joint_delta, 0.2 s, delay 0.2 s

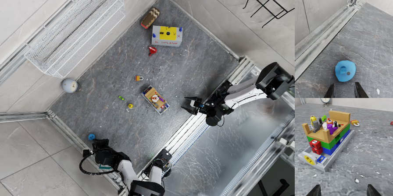R joints 90 74 7 24 61 39, 145 -90 72, 87 37 -32, 39 -92 0, 60. L joints 23 96 32 32 0 -15, 383 465 63, 78 33 -54, 51 -83 22, 26. Camera 289 91 928, 5 -5 -100, -73 -68 0

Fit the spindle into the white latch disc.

R500500500500500500499 L495567543513490490499
